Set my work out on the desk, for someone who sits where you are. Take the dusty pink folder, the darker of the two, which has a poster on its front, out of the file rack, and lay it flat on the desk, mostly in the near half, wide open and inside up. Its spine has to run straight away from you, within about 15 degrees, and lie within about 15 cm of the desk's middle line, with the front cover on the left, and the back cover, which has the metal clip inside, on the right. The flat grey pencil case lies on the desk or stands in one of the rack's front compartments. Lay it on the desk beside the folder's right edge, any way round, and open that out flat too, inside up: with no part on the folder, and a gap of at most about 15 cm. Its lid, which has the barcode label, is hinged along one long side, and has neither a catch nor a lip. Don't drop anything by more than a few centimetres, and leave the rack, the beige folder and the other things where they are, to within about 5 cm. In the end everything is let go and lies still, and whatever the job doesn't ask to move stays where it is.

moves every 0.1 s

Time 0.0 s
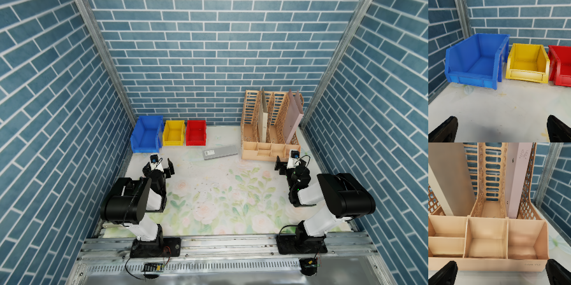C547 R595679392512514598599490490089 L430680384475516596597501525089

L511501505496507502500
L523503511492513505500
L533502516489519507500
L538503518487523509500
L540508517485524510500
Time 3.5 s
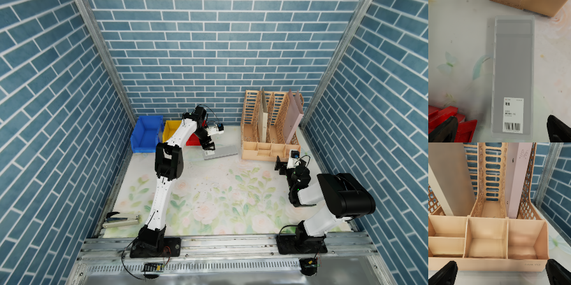C547 R595679392512514598599490490089 L496686420545588517527505404089

L502509485492503500500
L503508488494503499500
L503507489494503499500
L503507490495503499500
L503506492495502499500
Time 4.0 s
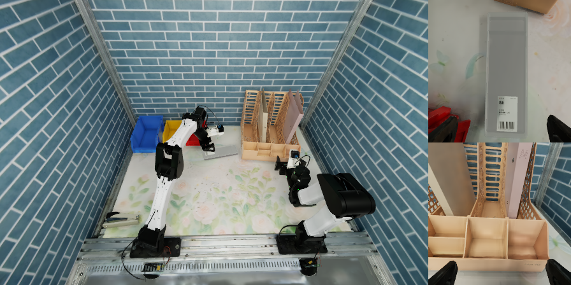C547 R595679392512514598599490490089 L497687418545588513525501403089

L502505494497501499500
L501502497
hold
hold
hold
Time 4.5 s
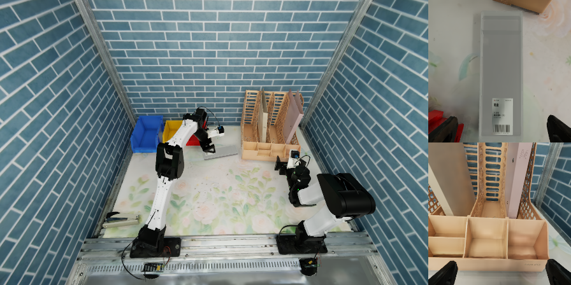C547 R595679392512514598599490490089 L497689417546588510524499403089

hold
L499497500
L500496501
L500495502
L500494502
L500494502
L508501504501501500500
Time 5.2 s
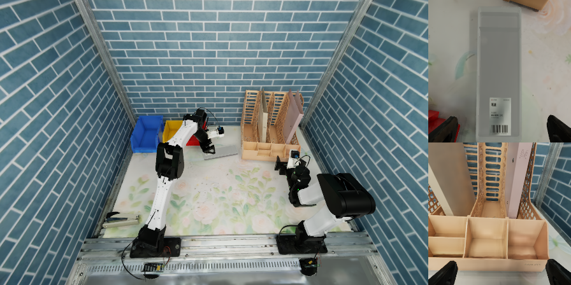C547 R595679392512514598599490490089 L497690416546588509524498403089

L516509505
L523516507501502500500
L525531505
L516533504497501502500
L510533504497499502500
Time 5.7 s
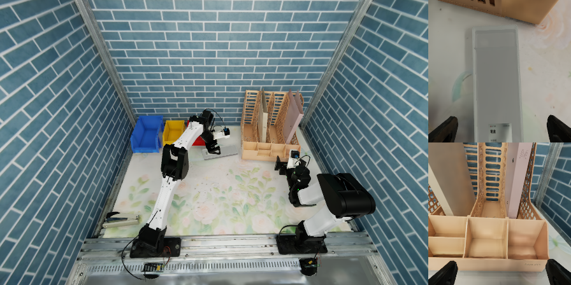C547 R595679392512514598599490490089 L506693417547588509519500402089

L507527505
L507524507
L504524506
L502528504497498502500
L503530502496498503500
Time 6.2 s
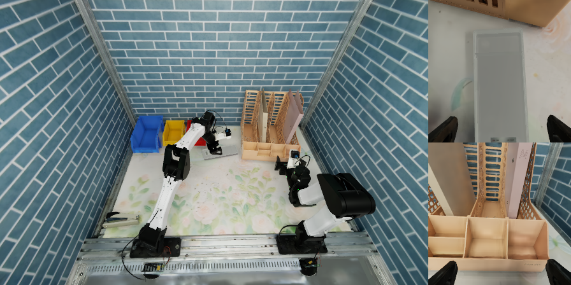C547 R595679392512514598599490490089 L508696419548587510520501402089

L504529502497498502500
L504525503498498502500
L504522503
L503524503498498502500
L501525502497498503500
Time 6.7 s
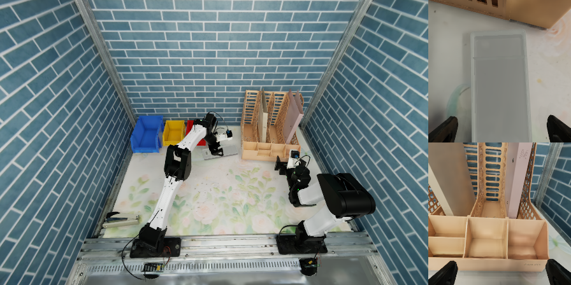C547 R595679392512514598599490490089 L510699419548587511520501402089

L500525501497498503500
L499522501497498503500
L499516502498498502500
L499516502498499502500
L499516502498499502500
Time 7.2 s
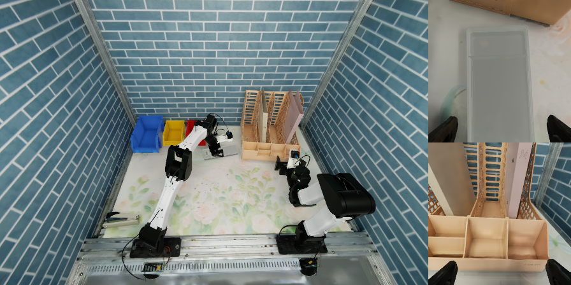C547 R595679392512514598599490490089 L510702420548587510520500402089

L499514501498499502500
L498509499
L499502499
L500498500
L500498499
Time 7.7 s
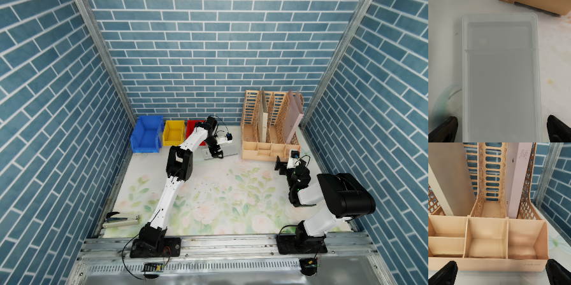C547 R595679392512514598599490490089 L510705420546588509521499402089

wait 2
L500503499
L500506499
L500507499
L500509499
L500509500
